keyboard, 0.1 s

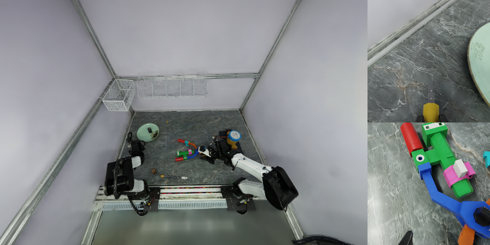R 122 808 325, -74 65 18, 24 0 97, 28. L -401 837 423, -52 55 65, 75 -6 65, 12. Camera 889, -1 78 62, 100 1 0

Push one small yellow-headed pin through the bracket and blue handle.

L> d11 r3 w5 e1 l3 x12
